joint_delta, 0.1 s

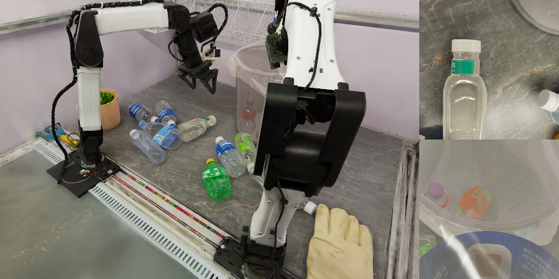R joints 23 82 103 -65 2 -19, 340 -169 351, 68 25 -69, 55 -80 25, 54. L joints -28 104 104 -72 4 -21, 352 107 192, 22 -20 -95, -16 -97 17, 91. Camera -255 -355 577, 63 45 -63, 58 -82 0

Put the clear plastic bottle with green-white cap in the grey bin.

R488518535584492531459 L495580565374475504501
